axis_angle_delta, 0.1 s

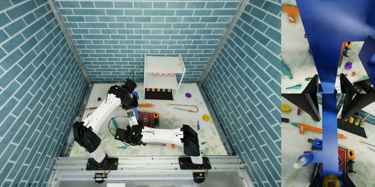R 225 73 177, 85 -9 -51, 10 -94 33, 32. L 308 96 223, 23 -29 -93, 11 -94 32, 37. Camera -122 58 892, 63 -1 -78, -1 -100 0

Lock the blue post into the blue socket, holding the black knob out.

right gripper: 0.0
left position: 0.2 0.1 -0.2; rotation: 0.01 -0.79 0.61 1.0; gripper: 3.7
